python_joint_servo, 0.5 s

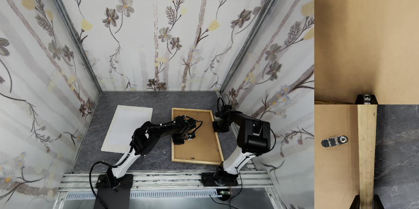R joints -15 101 60 -43 -1 -9, 311 -382 28, 9 -1 -100, -10 -99 0, 13. L joints -59 133 107 -66 -1 25, 234 -73 24, 1 4 -100, -100 -8 -2, 8. Camera -137 74 880, 64 -2 -77, -2 -100 1
right.servo_j([-0.259, 1.768, 1.040, -0.744, -0.017, -0.163])
right.gripper.move(0.013)
left.servo_j([-1.023, 2.317, 1.866, -1.147, -0.009, 0.443])
left.gripper.move(0.008)

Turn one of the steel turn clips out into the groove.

right.gripper.move(0.000)
left.servo_j([-1.013, 2.320, 1.889, -1.168, -0.004, 0.625])
left.gripper.move(0.023)
